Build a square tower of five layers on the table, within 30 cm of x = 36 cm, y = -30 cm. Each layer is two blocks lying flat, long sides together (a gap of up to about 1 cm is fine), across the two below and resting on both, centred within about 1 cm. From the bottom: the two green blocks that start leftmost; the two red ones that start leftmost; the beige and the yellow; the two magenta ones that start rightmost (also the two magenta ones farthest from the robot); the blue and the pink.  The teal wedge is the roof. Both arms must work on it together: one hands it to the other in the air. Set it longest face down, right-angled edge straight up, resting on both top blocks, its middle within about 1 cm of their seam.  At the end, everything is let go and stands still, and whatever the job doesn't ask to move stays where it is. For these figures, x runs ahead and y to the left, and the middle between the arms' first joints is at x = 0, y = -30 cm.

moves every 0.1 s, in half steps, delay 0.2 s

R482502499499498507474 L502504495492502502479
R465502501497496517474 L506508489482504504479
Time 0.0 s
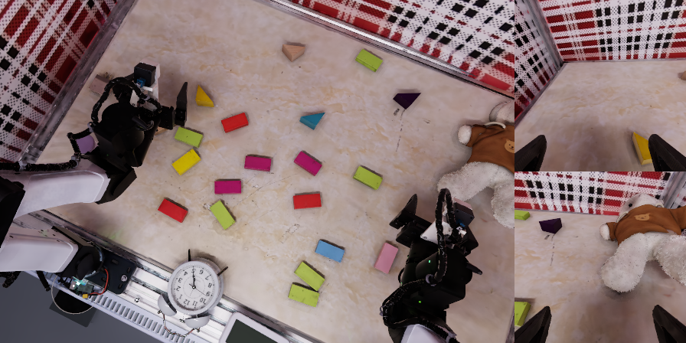C576 R592671279548541577587489452095 L450662345522525594596513474095

R438502500494492529486 L509510481470508507488
R419500500493490536500 L514506478463508506500
R409504498489492543500 L519510474455510508500
R407512499486492546500 L518526467447510509500
R408514496482496546500 L516538459441510512500
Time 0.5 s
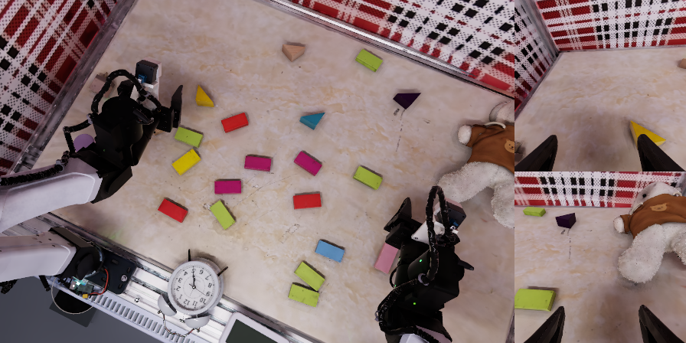C576 R581671279538549579590500457069 L451662343523539589595513470075

R409514494480498547500 L514542454440508513500
R406512493476500544500 L512538450440506513500
R408512492476502544500 L512534450440506513500
R410510491475502540500 L510532449441504514500
R411510488474504539500 L509538447439502515500
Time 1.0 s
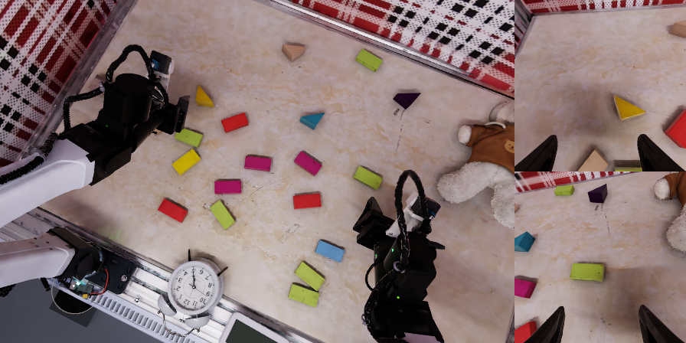C576 R562673280519565574590519460069 L455666339524566571592507462075

R411506488473506537500 L507540444439500515500
R409506489470508536500 L504538443439498515500
R411510488467510533500 L503534444439496515500
R414518485465510529500 L503530444440496517500
R414520480463512526500 L504526443440494517500
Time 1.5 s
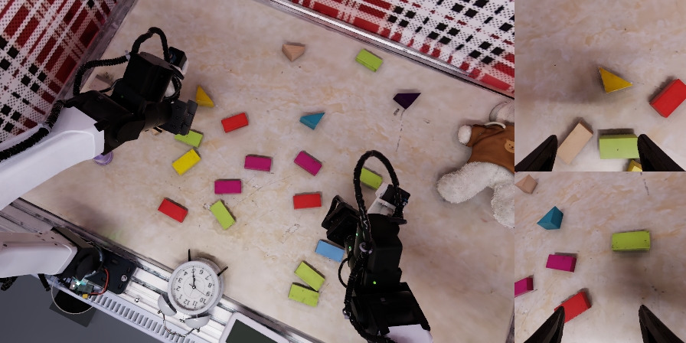C576 R544673280503577564585532457069 L457671333519587545591501459075

R414518480463512524500 L503526439440494519500
R415512482462514522500 L502532437440492519500
R415510482463514519500 L499536436441490521500
R416512480461516516500 L495544447455492517500
R417514477460516514500 L492548460468494512500
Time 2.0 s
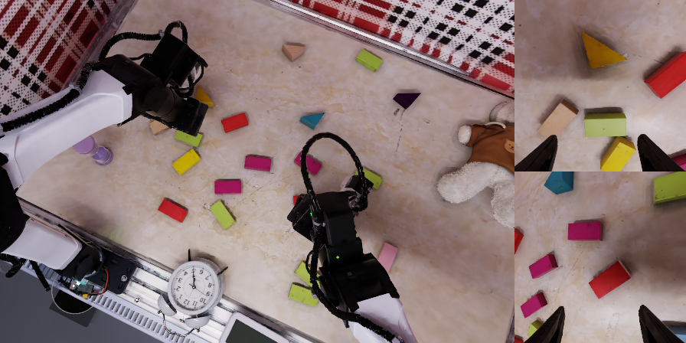C576 R525674280493587548578535448069 L460677327509598516593498463074

R418514476459518510500 L492532468482496508500
R420514475460518508500 L494516477487498506500
R419512473458518504500 L493510479489498505500
R423512472459518501500 L493508481491498504500
R424512469459518497500 L493508481491498504500
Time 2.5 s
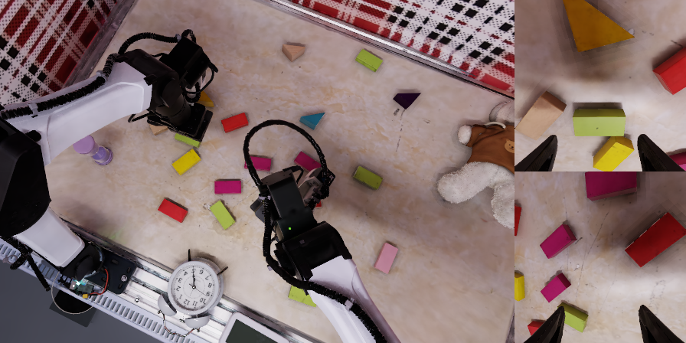C576 R507676280488594530571530436069 L460682325505600507593497464074

R428512467458518495500 L492508482491498504500
R427514466458520491500 L492508482491500504500
R435514464459520488500 L493508485494500505500
R461512463465516487500 L495506489
R475516461469514486500 L497502495
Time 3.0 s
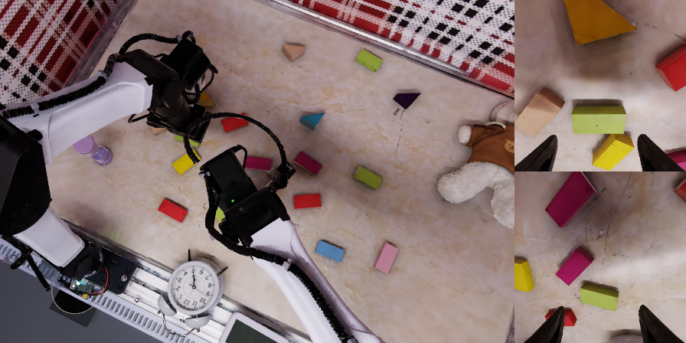C576 R488677281488598514565519427069 L459683323504600504594497465074

R485518463471512485500
R479518470475510485500
R481520469478508486500
R494516468481506487500
R504516471484506490500
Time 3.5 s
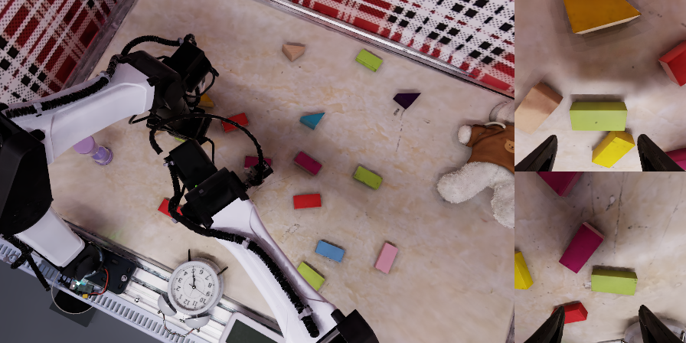C576 R480679279492600504561508421069 L459683322503600502594498465074

R511520475487504491500
R510524480489502490500
R510530480489502490500
R509534481490500492500
R509532481490500492500
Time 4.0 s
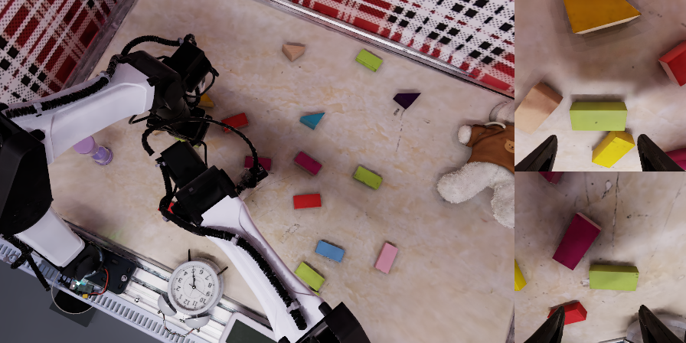C576 R479681278493600501559505420069 L459683322503600502594498465074

R509526481490500493500
R509522481492500493500
R509520481491500491500
R509518482491500491500
R509516482492500493500
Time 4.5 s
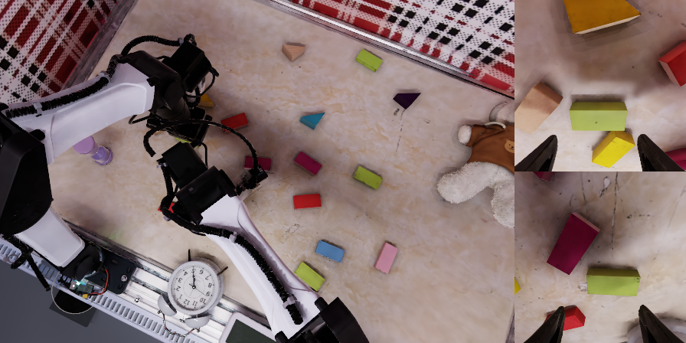C576 R479682278493600501559505420069 L459683322503600502594498465074

R509514482492500493500
R508506485493500494500
R508504490496500495500
R506504493
R504502498
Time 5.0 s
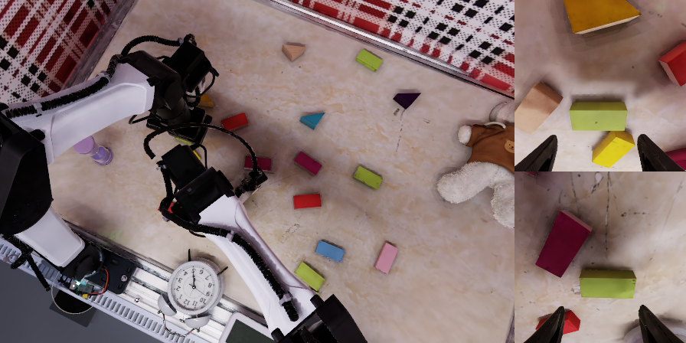C576 R480684276496600498559501419069 L459683322503600502594498465074

hold
hold
R505514502
R508526503499500498500
R506524504 L499512498500500500494
R501512511 L497526495498500501494
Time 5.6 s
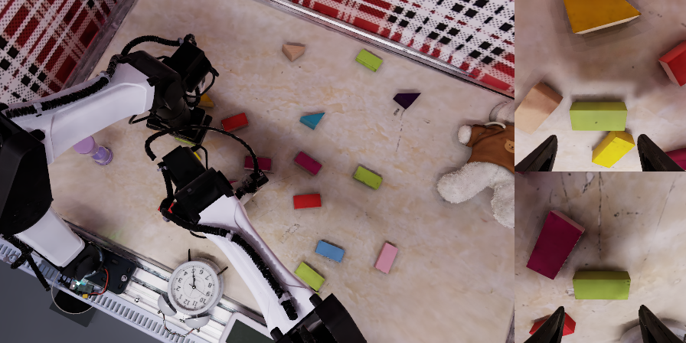C576 R481686274498600496559498419069 L459683322503600502594498465074

R498502514 L497526493
R499498516 L497520493
R498512514 L498510496
R498528514 L499504498
R499532512 L498520496
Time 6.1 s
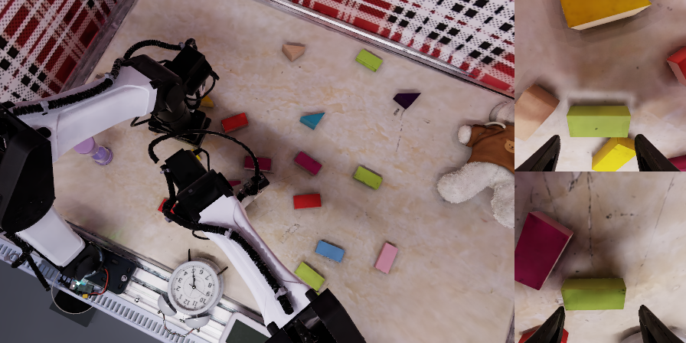C576 R481688274498600495559497419069 L459686322503600502594498465069

R499530512 L498534496
R499520512 L498538496
R500520509 L499532498
R503520505 L501518502
R505518502 L501508502
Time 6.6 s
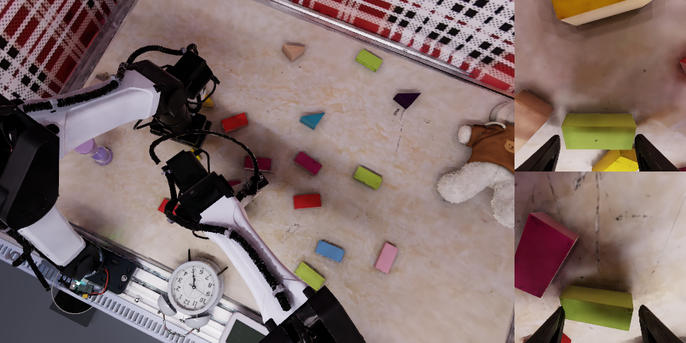C576 R480690276496600498559500419069 L459691321502600501594498465069

R506516499 L500504500
R506516499 L499504498
R507516497497500497483 L498504496
R506514495497500497483 L498504496
R511512490493498494490 L497504497
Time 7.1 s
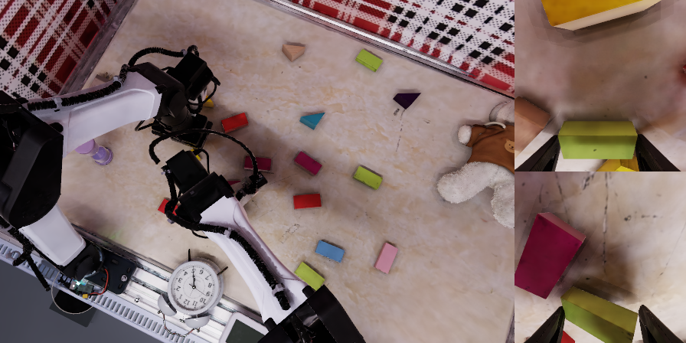C576 R479691277495600499559502419062 L459691322503600502594498465069

R509514487493498494500 L498504496
R509514487493498494500
R509514487493498494500
R510484489493498494507 L500500500500500500483
R512454488493498494500 L500500500500500500483
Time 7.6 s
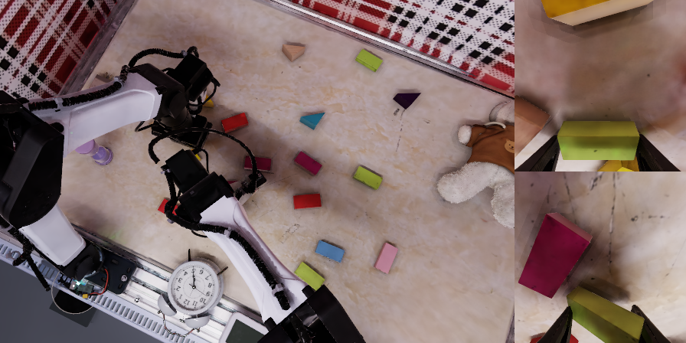C576 R479691277495600500559503419055 L459692321503600502594498465069

R512426488493500494500 L500500500500500500490
R507426490 L500500500500500500493
R511426495501492502500 L500470500500500500493
R520434491504484505500 L500440500500500500493
R500500500500500500500 L500500500
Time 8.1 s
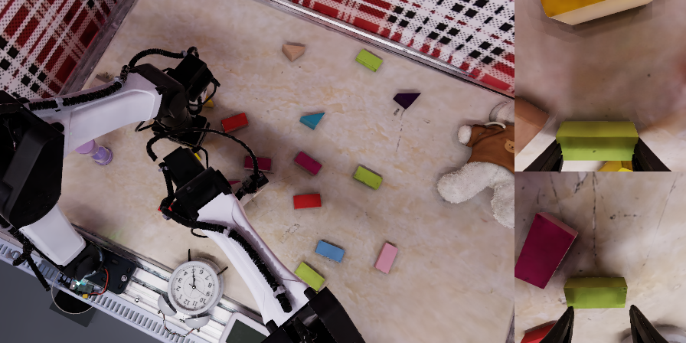C576 R481687274500600494560495420053 L459692321503600501594498465059

R500500500500500500500 L500500500500500500490
R490490511504502505500 L499506498
R489480514507502506500
R489478514507502506514
R489478514507502506500 L501496502
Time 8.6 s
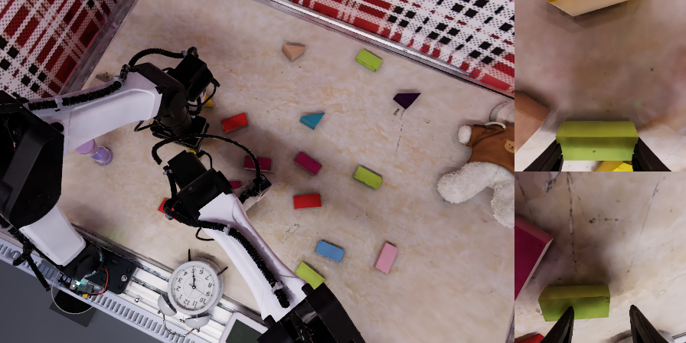C576 R484690272503599489562489422052 L458692320502600500594498465059

R488478517510502507494 L501496502
R485480520510502508486
R486480517510502507492 L501496502
R490480516507502506500
R491480513507500506500
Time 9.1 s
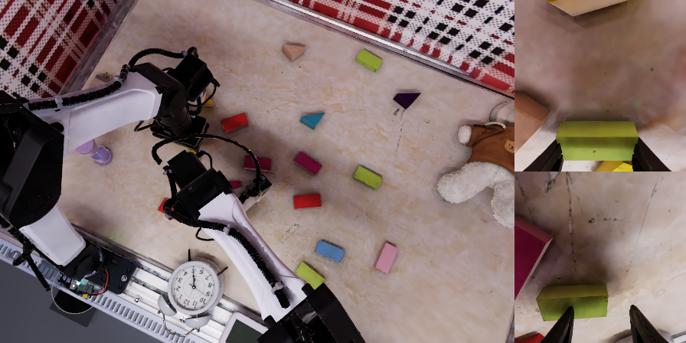C576 R484689272503599489562489422052 L458692320502600500594498465059

R491480513507500506500
R492482510506500504500
R493482508
R496484506
R499488503
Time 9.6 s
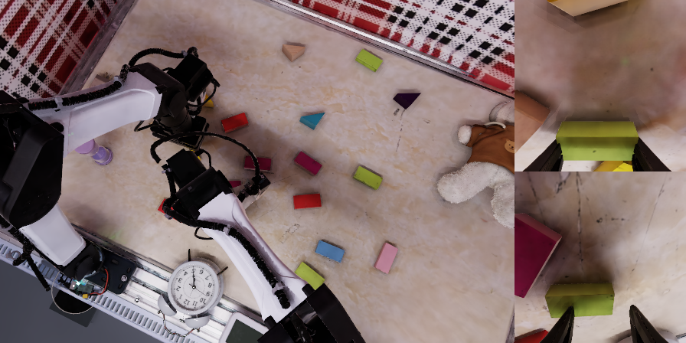C576 R483689273502600491562492422052 L458692320502600500594498465059

R500490500
R500490500
R502468499
R503446497
R518432487 L501474502
R537428474 L501452502
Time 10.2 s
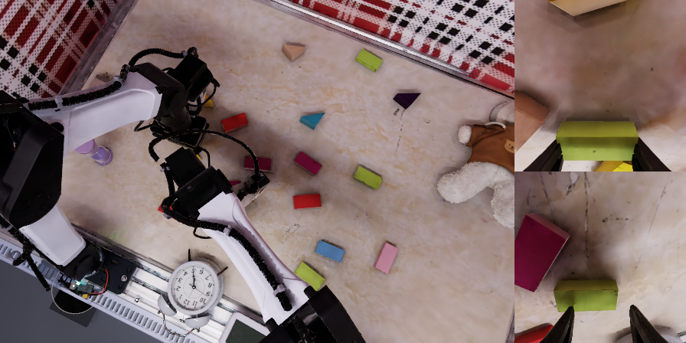C576 R482685274501600493562494421052 L458692320502600500594498465059

R559456457496500500500 L515434489502494499490
R579488446495500498500 L526426475502488499490
R587516444492500497500 L543444454502480499490
R576524454496498502500 L552468441500472500490
R566524463 L553488434498466501490
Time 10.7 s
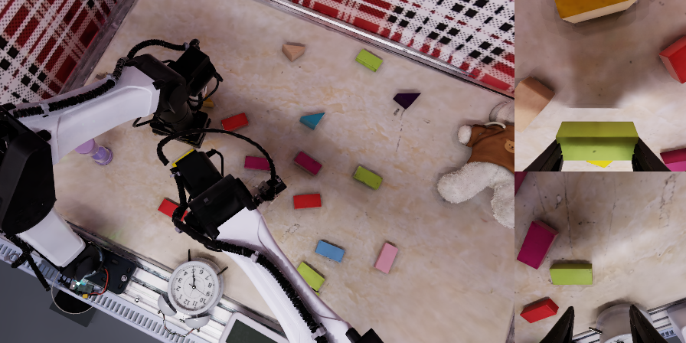C576 R493675267500600493560495420052 L462682318502600501595498468059

R565520463503496505500 L556494435500462500490
R563518464503496507500 L555496439502460499490
R563518464503494507500 L555496439502458499490
R564518462503494507500 L556496441501458497490
R564520462503494505500 L558496444501456497490
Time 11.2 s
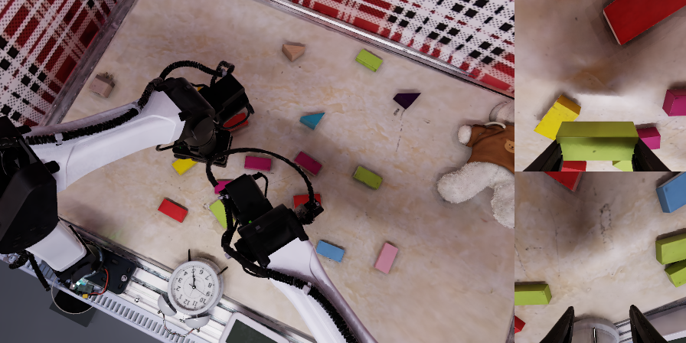C576 R508677258499600495558496419052 L474681305501600501599499484059

R563520460503494505500 L561496445501456497490
R563520460503494505500 L563500446502458499490
R564522457500494504500 L560506444498458501490
R564520457500494504500 L556512441497458503490
R564520457500492504500 L552512441497458503490
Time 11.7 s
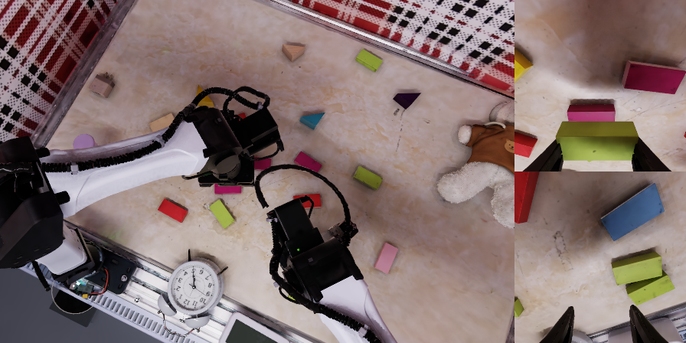C576 R523678250497600498557500418052 L487679293504600503600496505059

R559520457500492504500 L549512444497460503490
R540518468500490504500 L532510461498468505490
R526518475497490503500 L525516469498470505490
R518518481497490503500 L519520474498474505490
R518520481495492504500 L519524474498478505490
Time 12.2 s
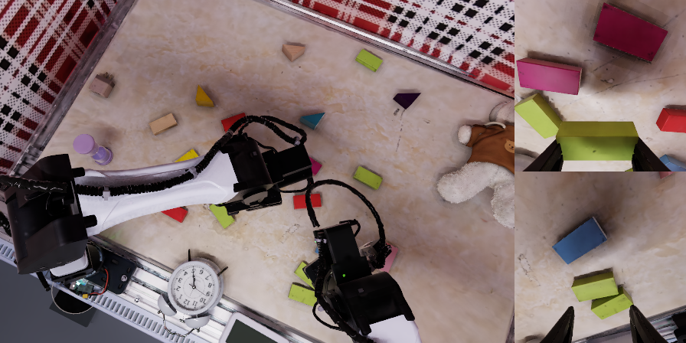C576 R535679244497600501557503418052 L497680283504600503597495524059

R513518481495494504500 L519522474500482504490
R507516486495494504500 L514518483500488504490
R499516489495494504500 L507520492501492502490
R498514490495494504500 L504524498501494502490
R496514491495494504500 L500530500
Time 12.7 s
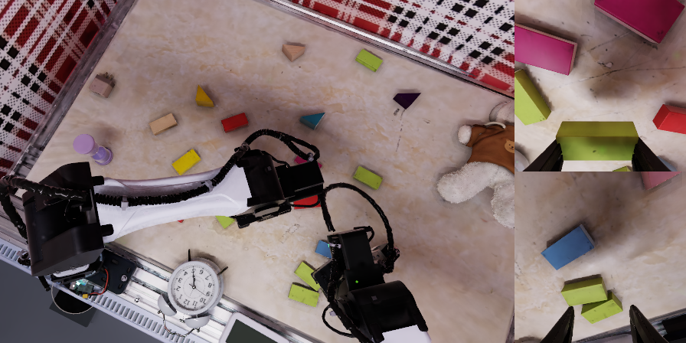C576 R538679242496600501558503419052 L501682278503600503595496532059

R496514491495496504500 L497536499
R496516491495496503500 L493540499501498506490
R496514491 L490540498499498507490
R497510495 L490534498499500507490
R498506496 L490528498501500506490
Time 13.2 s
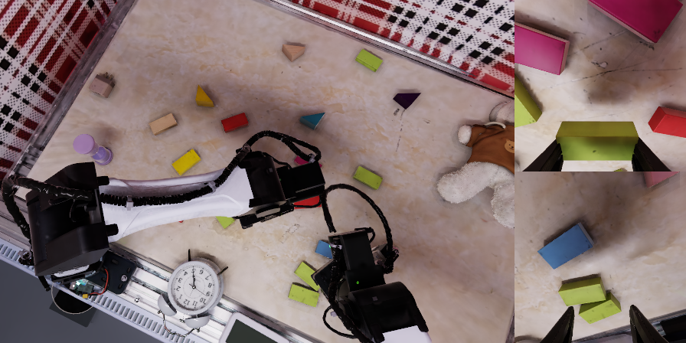C576 R538680241495600501559503420052 L502684278505600503594495534059

R499506498 L490524498501500506490
R499504498 L488524497499500507490
L488524497499500507490
L488524497499500507490
L490522498501500506490
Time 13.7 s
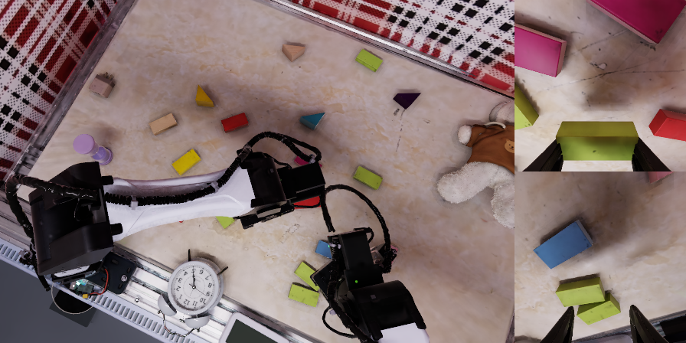C576 R537681241495600499560503420052 L502685278504600503594495534059

L493512499
L498504501
hold
hold
hold
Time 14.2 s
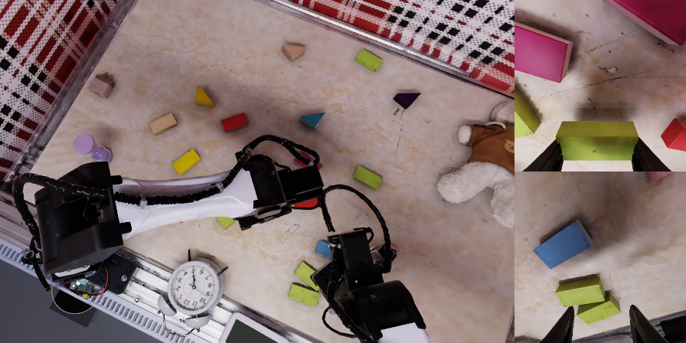C576 R537681241495600499560503420052 L501687278502600503594497534059

hold
L495504504
L491512504501496502490
L492518506
L496518506
L501518506
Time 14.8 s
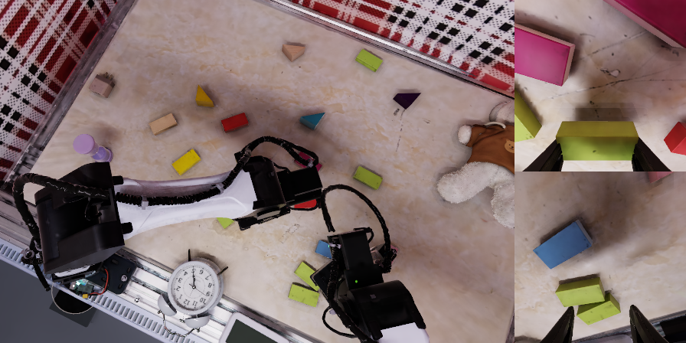C576 R537681241495600499560503420052 L500689278501600503594498535059

L503518505
L501514506
L501508506
L500504504
L500504504
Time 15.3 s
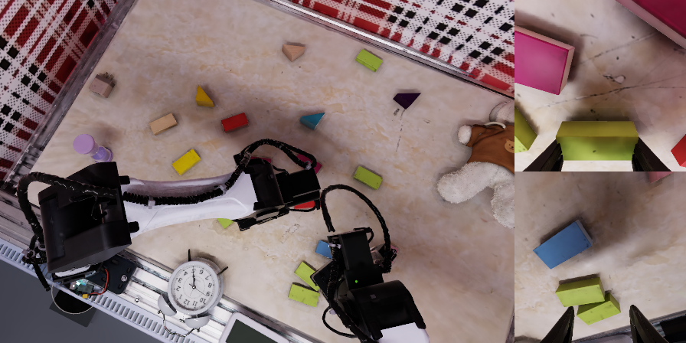C576 R537681241495600499560503420052 L500691278501600504594498535059

L498504505
L497504503
L498502501500500500515
L498500501500500500515
L500500500500500500512
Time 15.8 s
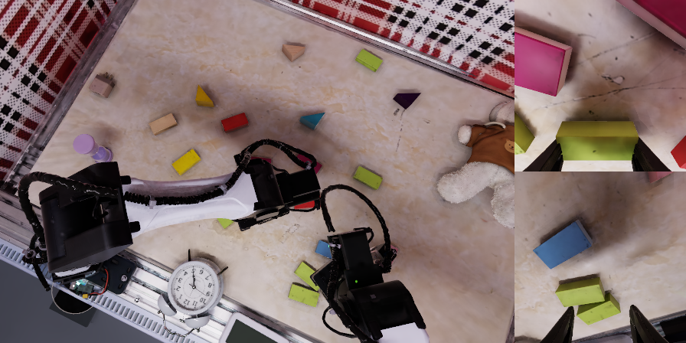C576 R537681241495600499560503420052 L500692278501600504594498535061

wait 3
L500470500
L500440500
L500436500
R486500509500500500517 L499430518
R471498518500500500517 L491432533
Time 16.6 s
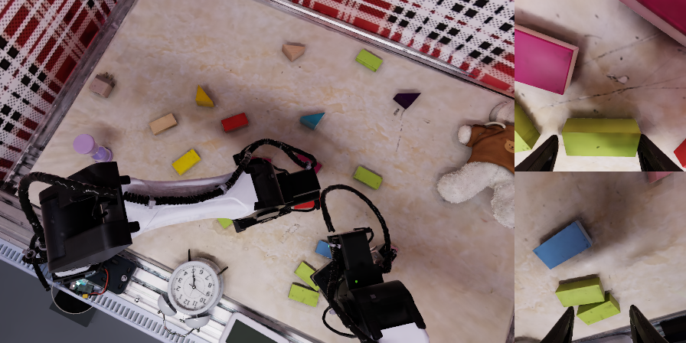C576 R537681241495600499560502420052 L500689278499600503594499535073

R450496534501500502509 L483442559
R431490552 L481448577502502495500
R424488560505502502500 L479458587502504495500
R420488561505504502500 L480460586502508495500
R420488559505506502500 L482464585502510495500
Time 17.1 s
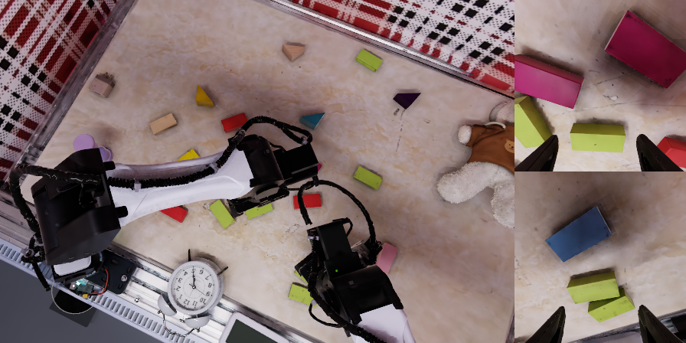C576 R529682245496600496561499421068 L496685289498600503592500538073

R421488559505506502500 L481470584502510495500
R422490556505506502500 L480478584501510497500
R424490551503504501500 L479484583500510500500
R425492548 L479488583498510501500
R425492548 L478490581498510501500
